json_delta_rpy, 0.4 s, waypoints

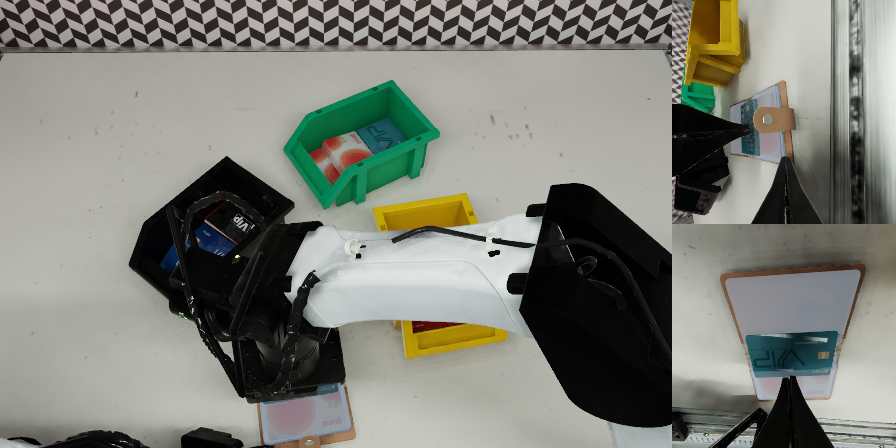R 148 44 35, 6 0 -100, 14 -99 1, 0. L 76 74 23, 58 -48 -66, -76 -4 -65, 0. Camera -122 -3 715, 58 0 -81, 0 -100 0

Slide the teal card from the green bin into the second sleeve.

{"right": {"position": {"x": 4.2, "y": -4.5, "z": -5.3}, "rotation": {"roll": 0.1, "pitch": -0.1, "yaw": 2.5}}, "left": {"position": {"x": 2.4, "y": -10.0, "z": -3.0}, "rotation": {"roll": 0.0, "pitch": 0.0, "yaw": 0.6}}}
